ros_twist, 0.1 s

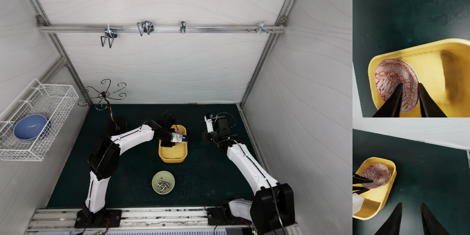R 352 -227 178, 67 16 -72, 22 -97 0, 37. L 371 -50 83, 25 -42 -88, -93 17 -34, 27. Camera -136 -46 883, 65 -2 -76, -2 -100 1

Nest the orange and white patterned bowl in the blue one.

right_twist: {linear: {x: 0.000, y: 0.000, z: 0.000}, angular: {x: 0.00, y: 0.00, z: 0.00}}
right_gripper: {position: 0.038}
left_twist: {linear: {x: -0.013, y: -0.003, z: 0.160}, angular: {x: 0.02, y: 0.04, z: -0.04}}
left_gripper: {position: 0.040}
